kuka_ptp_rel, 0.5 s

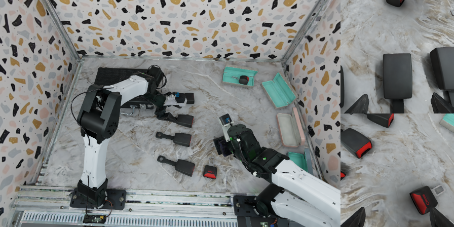R joints 40 55 26 -16 18 4, 244 -169 99, 71 19 -68, 41 -90 17, 75. L joints -23 125 90 -47 48 76, 353 22 62, -18 -72 -67, -97 22 2, 74. Camera -94 32 823, 51 2 -86, 5 -100 0

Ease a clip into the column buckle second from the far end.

R: PTP_REL {A1 21.90, A2 4.31, A3 3.44, A4 -15.18, A5 15.41, A6 33.57}
R: GRIP(75.7)
L: GRIP(76.4)
